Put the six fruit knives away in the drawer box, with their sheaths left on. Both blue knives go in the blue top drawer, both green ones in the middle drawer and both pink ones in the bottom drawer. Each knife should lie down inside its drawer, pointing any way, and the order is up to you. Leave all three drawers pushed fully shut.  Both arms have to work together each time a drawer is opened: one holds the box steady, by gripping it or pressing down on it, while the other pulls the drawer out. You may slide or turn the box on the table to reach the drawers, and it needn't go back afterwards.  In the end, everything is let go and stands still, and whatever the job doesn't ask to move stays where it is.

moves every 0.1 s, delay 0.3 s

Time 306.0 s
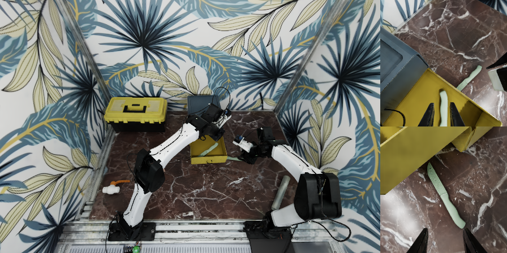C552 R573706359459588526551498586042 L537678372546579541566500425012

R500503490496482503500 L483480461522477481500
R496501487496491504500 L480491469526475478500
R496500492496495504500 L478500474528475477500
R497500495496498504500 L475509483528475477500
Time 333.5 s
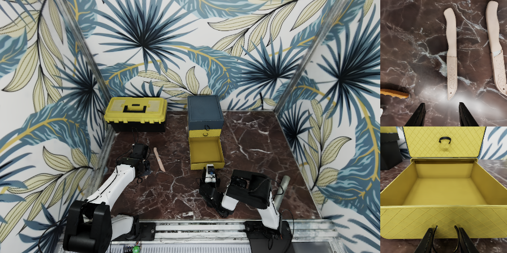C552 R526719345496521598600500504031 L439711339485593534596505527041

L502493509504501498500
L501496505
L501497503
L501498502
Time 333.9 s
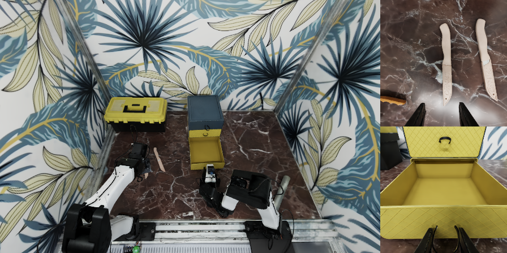C552 R526719345496521598600500504031 L440708343488590541596501527041

L500498502
hold
hold
hold
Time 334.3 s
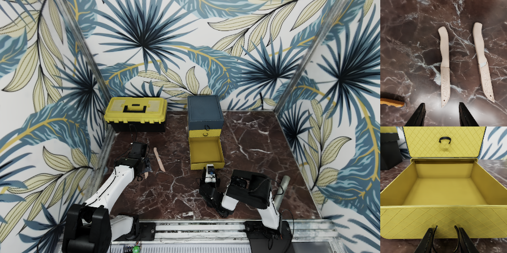C552 R526719345496521598600500504031 L440708343489590542596500527041

hold
hold
hold
hold
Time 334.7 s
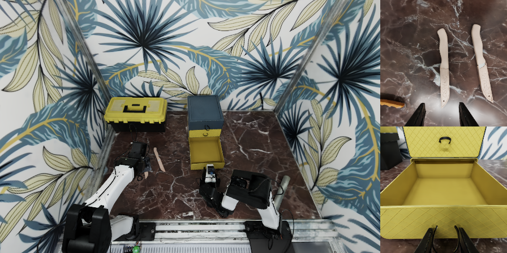C552 R526719345496521598600500504031 L440707344489590542597500526041

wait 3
R500501500 L498509513
L495519526
L493528540
L493530547503500500500
L496524543506501500500
L498518536508501499500
L499512525507501499500
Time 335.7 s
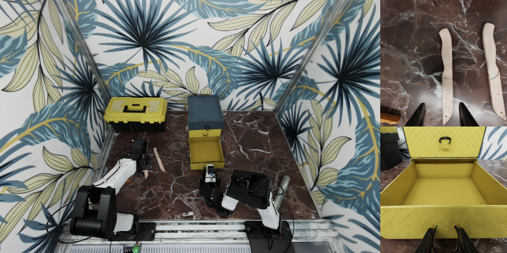C552 R526719345496521598600500504031 L438717351487592536596503528041

L500510519506501499500
L501508512505501500500
L501507508504501500500
L501508503
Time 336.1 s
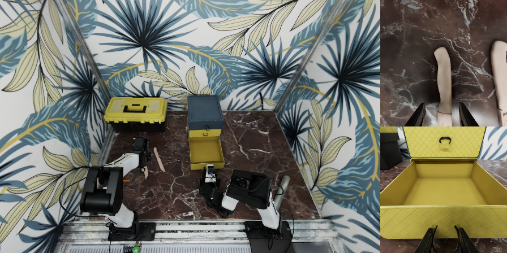C552 R526719345496521598600500505031 L437724358487591539596502527041

L501511499
L501512495500500500491
L501513493499500500491
L501511493499500500495
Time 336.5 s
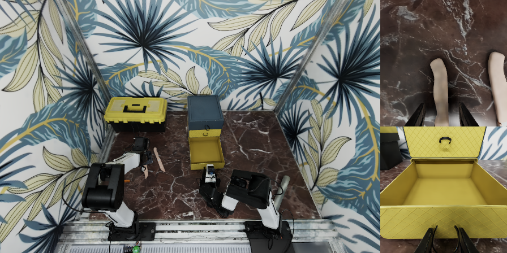C552 R526719345496520598600500505031 L437724362488589543596500527041

L501509494
L501508494
L501508494
L501508494
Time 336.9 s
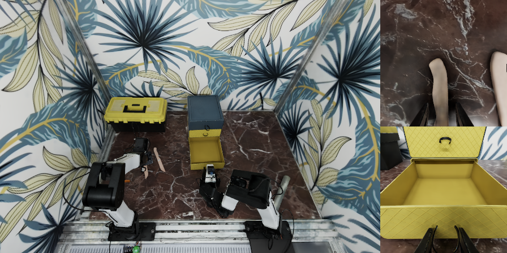C552 R526719345496520598600500505031 L437725361488589543596500527033

L501508493
L501507494
L501505495
L501505495
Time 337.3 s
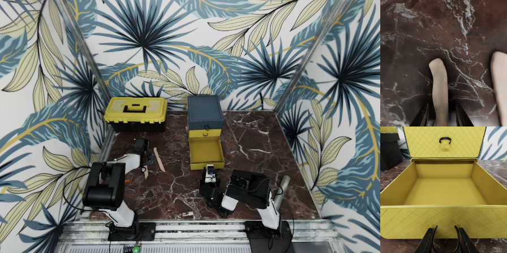C552 R526719345496520598600500505031 L437726361488589543596500527033

L500505494
L500505494
L499503496497500500491
L499501498497500500491
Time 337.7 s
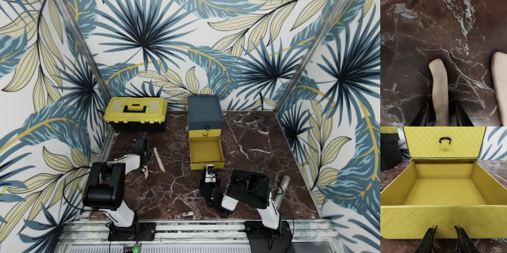C552 R526719345496520598600500505031 L437726362488589544596500527033

L499500498497500499485
L500500498497500499490
L500500498497500499488
L500500498497500499491
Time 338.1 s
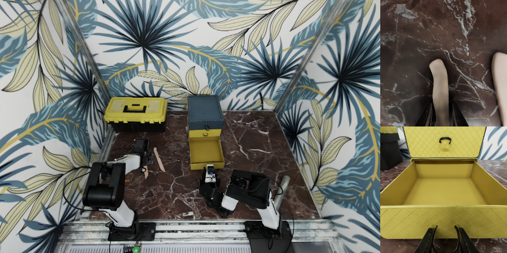C552 R526719345496520598600500505031 L437726362487589544596500527020

L500499498497500499484
L500498498497500499485
L500491499498500499485
L500485500
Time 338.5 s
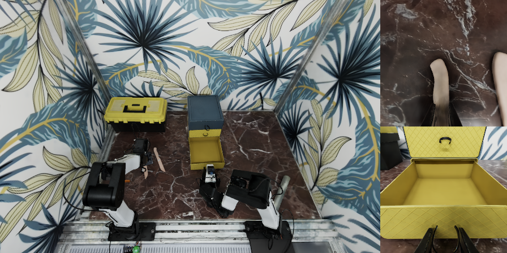C552 R526719345496520598600500505031 L437726361487589544596500527016

L500474501
L499463502
L516451504504506501490
L531444508506512501490
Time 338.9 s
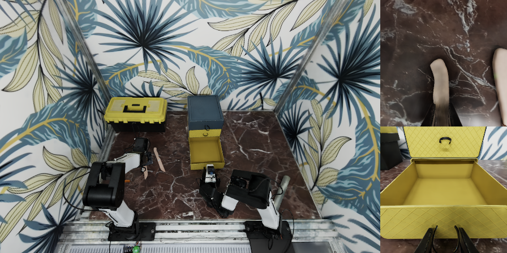C552 R526719345496520598600500505031 L437726360488591539596501527016

L554444506506521502490
L569447504505527503490
L576451502505532504490
L578453501506534504490
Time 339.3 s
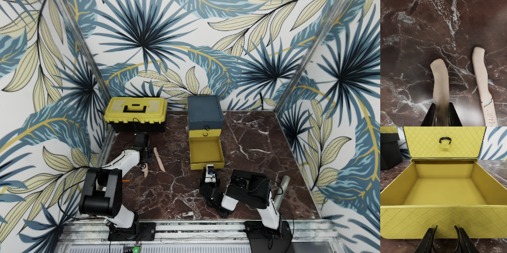C552 R526719345496520598600500505031 L445713360492591541598501517016

L580457502506535503490
L583461503505536503490
L586470506504535502490
L587476506502534502490
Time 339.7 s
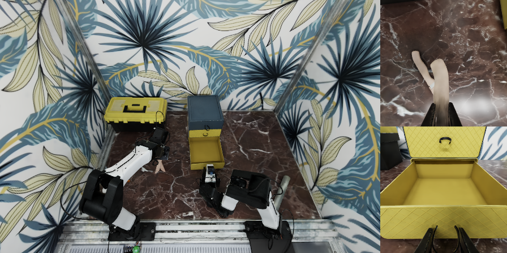C552 R526719345496520598600500505031 L471701360505590543598504481015

L587483508501530501490
L588486509500527499490
L582495512498521498490
L576502513496516498490
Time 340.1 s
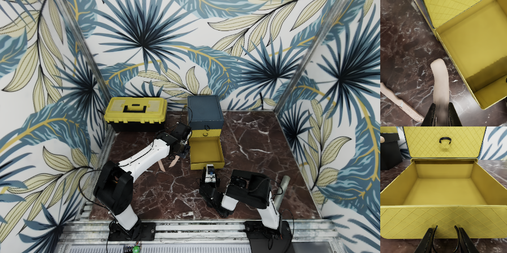C552 R526719345496520598600500505031 L499696361518590539585506448015

L561509513495509499490
L549513512494504499490
L529506505496501499490
L515497501
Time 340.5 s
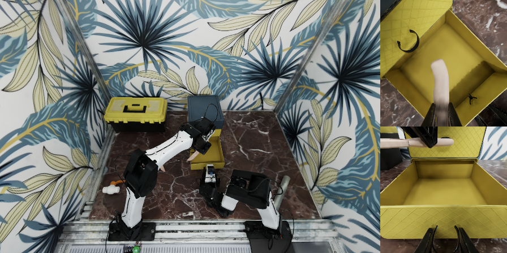C552 R526719345496520598600500505031 L524699367524592531574503433015

L506490498
L508485501502500496490
L509485503503500496490
L510484503504500496490
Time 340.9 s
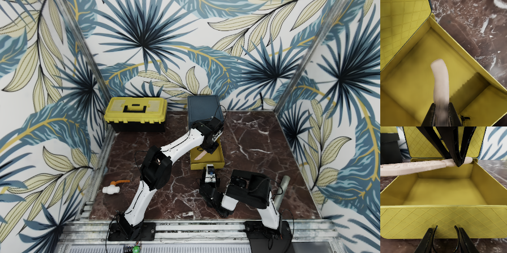C552 R526719345496520598600500505031 L529704367521595524573501432015

L508487503504500496490
L506492501503500497490
L504493502502500498490
L502494503
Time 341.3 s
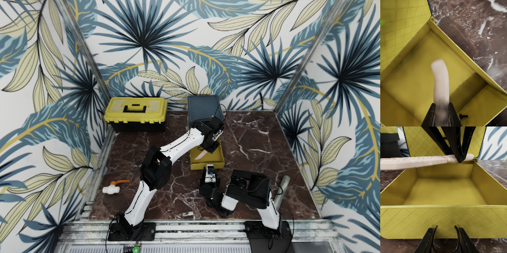C552 R526719345496520598600500505031 L530702367523594525573500432015

L501494502
L501494502
L501495502
L501496501
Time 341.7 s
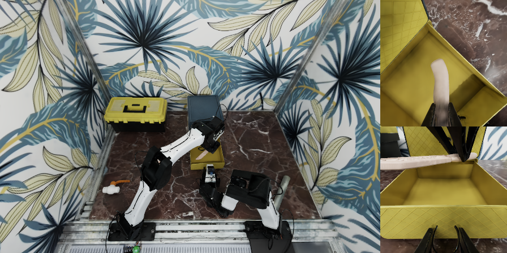C552 R526719345496520598600500505031 L531702367524594526573500432015

L500496501
L500498500
L500498500
hold
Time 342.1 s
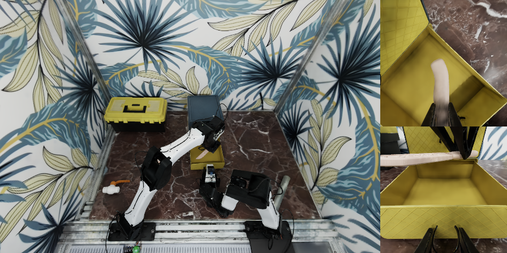C552 R526719345496520598600500505031 L532701368524593526573500432015

hold
L499506504499501500490
L500512508498502501490
L500526508498502502490
L500543504498502503490
L496562501496502504490
L494572499496502505490
L496563501497502504490
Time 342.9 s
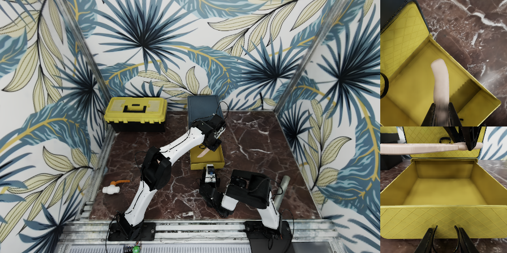C552 R526719345496520598600500505031 L534699370528592529573499431015

L498553504498501503490
L498541505
L496535503498501503490
L493532500497501503490
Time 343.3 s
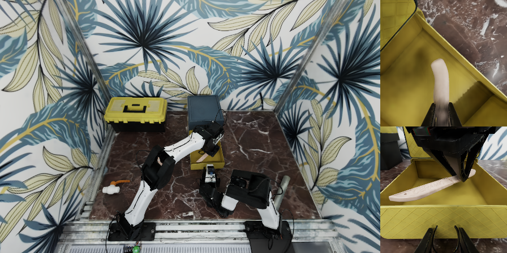C552 R526719345496520598600500505031 L533713368526593526572499431015

L492531499497501504490
L491530498496501505514
L491527498496501505512
L490519497496501505510
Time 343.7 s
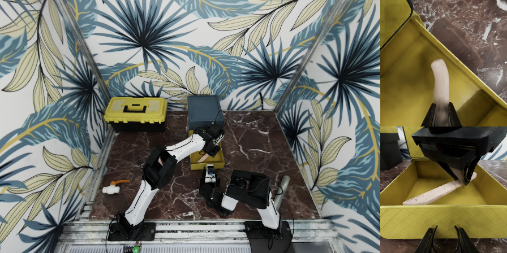C552 R526719345496520598600500505031 L534715370528592528572499431015

L489509495496501504500
L485492490497501504500
L480478485497501504500
L476462481497501503500
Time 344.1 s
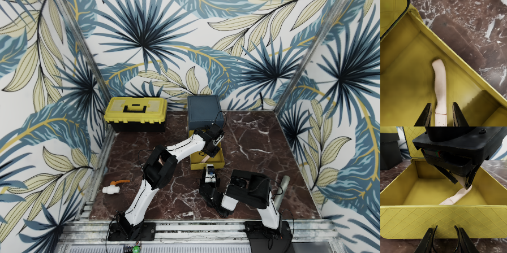C552 R526719345496520598600500505031 L534716370527592528572500431026

L474449479
L465454474500499502515
L456466469501497503516
L443484468500490505509
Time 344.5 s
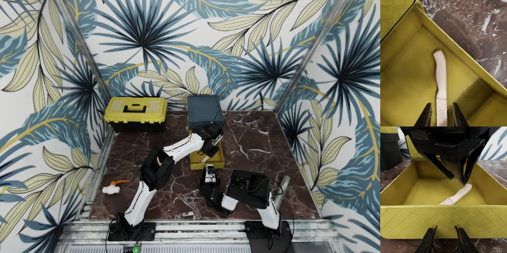C552 R526719345496520598600500504031 L530707366526593527572500431026

L437493473501483504500
L430502483502473503500
L427506490504465502500
L426509498505458500500
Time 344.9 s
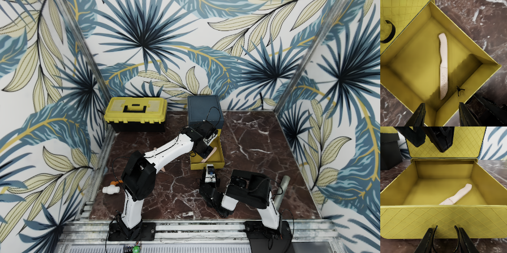C552 R526719345496520598600500504031 L517696356524593529575501434041

L426512502505453499500
L426516506505450499500
L427518507504448499500
L431520506504450499500
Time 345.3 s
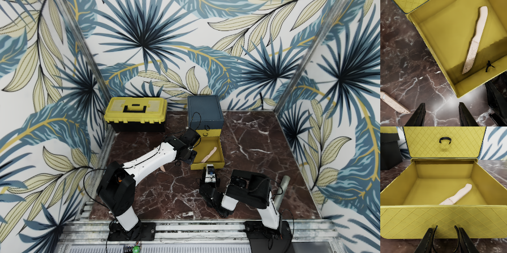C552 R526719345496520598600500504031 L494698352511592537593503464041

L435519505505452499500
L445516503505458500500
L453513503505464500500
L468508501504476501500
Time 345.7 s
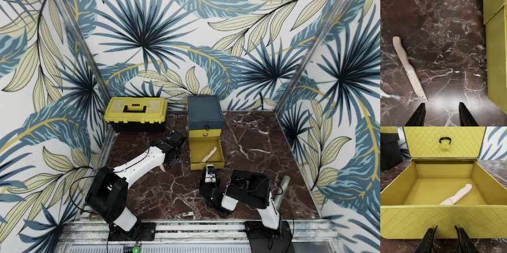C552 R526719345496520598600500504031 L473704354493591540599502513041

L479506499502485502500
L487505497501492503500
L489504497500495503500
L490505496499496504500
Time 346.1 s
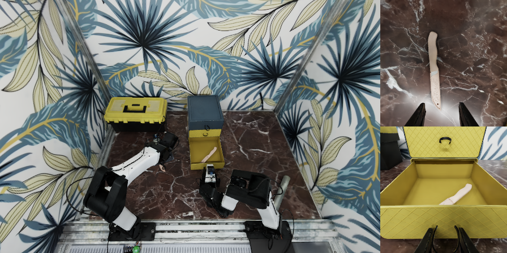C552 R526719345496520598600500504031 L464707355484590540592499539041

L490505495499497504500
L491505495498497504500
L493504496498498503500
L495502498
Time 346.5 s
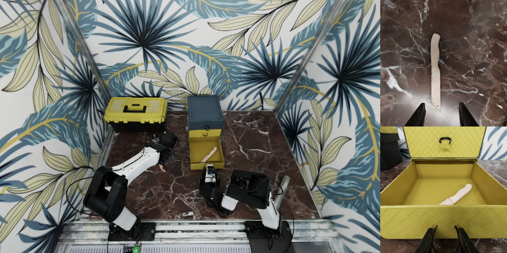C552 R526719345496520598600500504031 L463707355483589541591498542041

L497502498
L498502498
L500502498
L500502499
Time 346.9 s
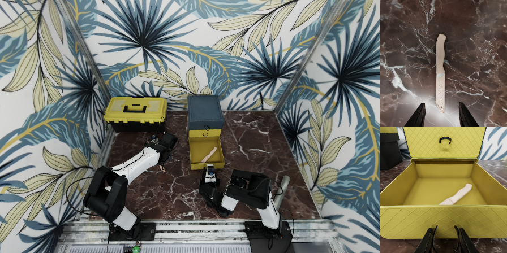C552 R526719345496520598600500504031 L462707355480589540590501543041

hold
hold
hold
L495511510
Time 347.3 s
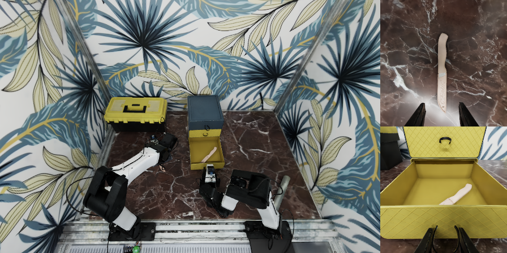C552 R526719345496520598600500504031 L461707354480589540590501543041

L490520520
L486530530500499499500
L488534535
L494530532503503498500
L500524528504504497500
L505516521504505497500
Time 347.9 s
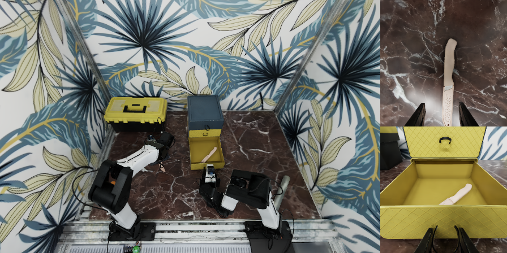C552 R526719345496520598600500504031 L455716360475590535588505548041

L506512516504505497500
L506510511503504497500
L506509508503504497500
L506508506502503497500
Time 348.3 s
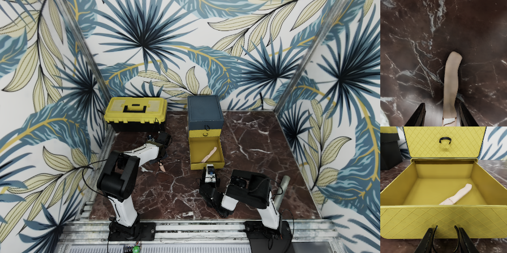C552 R526719345496520598600500504031 L453724366476590537588504547041

L507508504502503497500
L507507503501503498491
L506508502501503498491
L506507500500503498495
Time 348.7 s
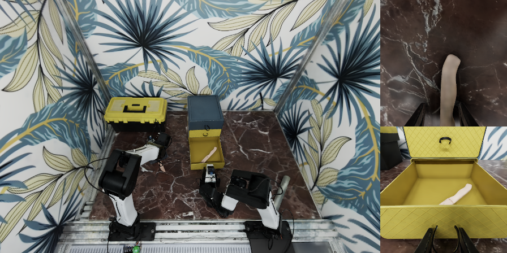C552 R526719345496520598600500504031 L453726367477589538588503547041

L505507499499503498500
L505507498498503499500
L505507497498503499500
L505507497498503499500
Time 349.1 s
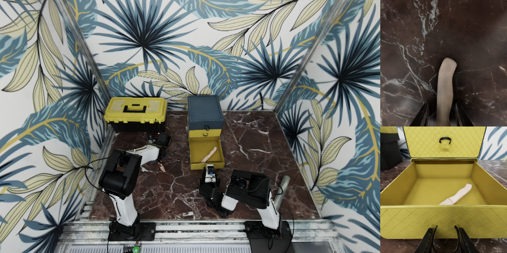C552 R526719345496520598600500504031 L454726368477589540588501547033

L505507497498503499500
L504507497498502499500
L503507496497502499500
L502507495497501499500
L503507495497501499500
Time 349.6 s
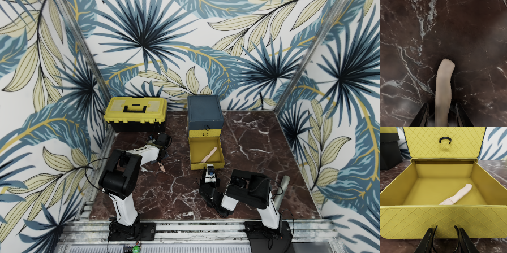C552 R526719345496520598600500504031 L454726368478588541589500546033

L501504497497501499491
L500500500497501499491
L500500499497501500485
L500500499497501500490
L500499499498500499488
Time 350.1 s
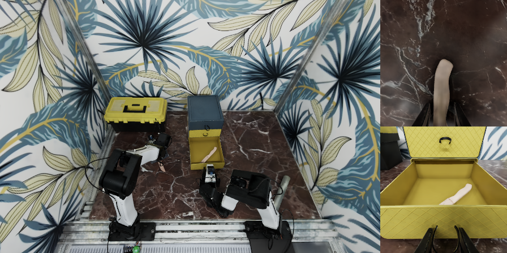C552 R526719345496520598600500504031 L454726369479588542589500545025

L500499500498500499491
L500498499498500499485
L500497499498500499485
L500491499498500499485
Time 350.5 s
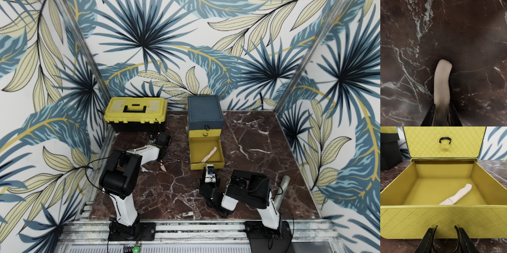C552 R526719345496520598600500504031 L454726369479589541589500545016

L500485499
L500473499
L499461501
L513450502502508500490
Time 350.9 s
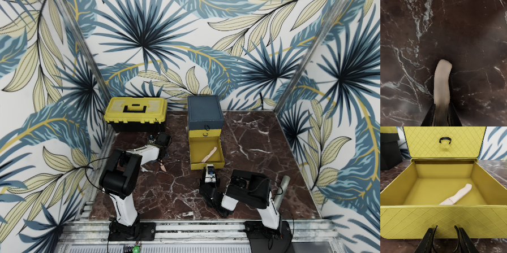C552 R526719345496520598600500504031 L454726369479589540590501544016

L528440504505516501490
L549435504508527501490
L565435502509537501490
L576440501509544501490
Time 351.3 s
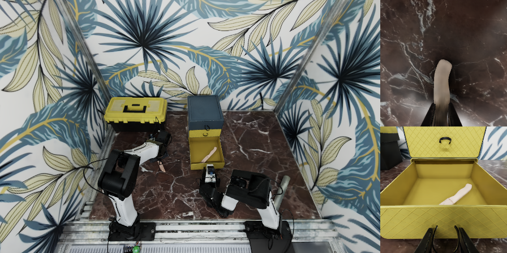C552 R526719345496520598600500504031 L456720366480591536592504540016

L580442501509548501490
L586447503509550500490
L589450503509551499490
L590462504506549498490
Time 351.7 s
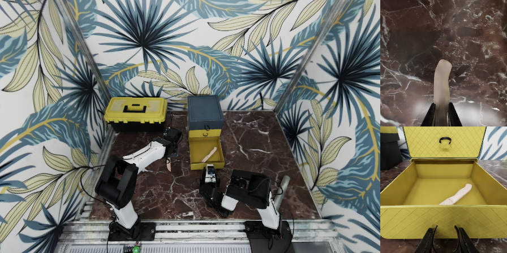C552 R526719345496520598600500504031 L478708365497590544600504499016

L588475504504548499490
L581488504500542499490
L575493504499537498490
L563498506497529498490
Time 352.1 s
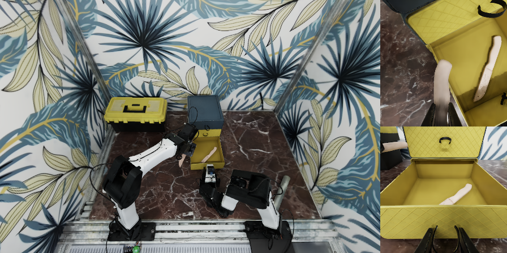C552 R526719345496520598600500504031 L506699366520588543587504451016

L552501506496522498490
L532499501497514499490
L517491498499508498490
L509481498501504497490
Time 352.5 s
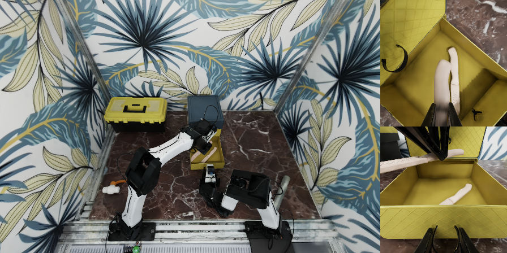C552 R526719345496520598600500504031 L526704369532590530567501426015

L509475502504503496490
L510475504505502495490
L509477504504501495490
L509478503504501495490
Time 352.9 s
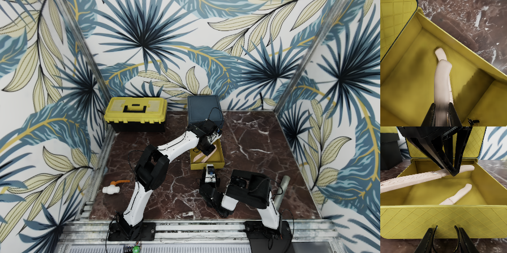C552 R526719345496520598600500504031 L528708367531592523563499422015

L507481502503501496490
L504487501502500498490
L501489501
L500491500
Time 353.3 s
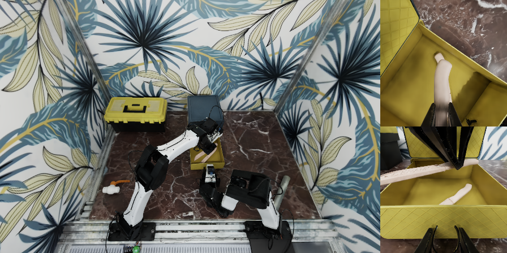C552 R526719345496520598600500504031 L530705368533591525562499421015

L499494500
L499496500
L499498500
hold
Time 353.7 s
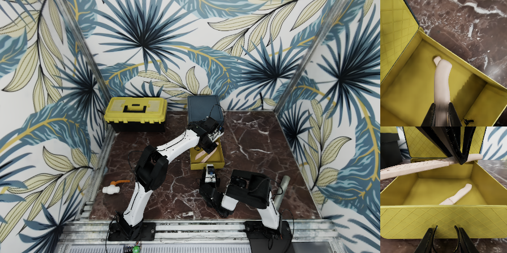C552 R526719345496520598600500504031 L531703368535590526561499421015

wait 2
L498507503500501501490
L497512505
L497524505
L497535505
L497545503
L498548503
